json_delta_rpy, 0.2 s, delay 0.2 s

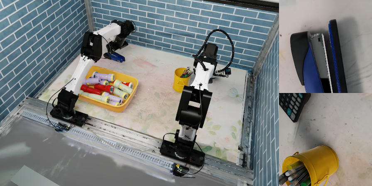R 328 -303 214, 61 1 -79, -75 -33 -58, 40. L 539 291 79, 25 44 -86, 90 -44 3, 88. Camera -590 -328 992, 65 26 -72, 37 -93 0

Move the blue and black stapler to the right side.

{"left": {"position": {"x": -1.6, "y": 1.9, "z": -20.3}, "rotation": {"roll": 0.2, "pitch": 0.4, "yaw": 0.3}, "grip": 0.95}}
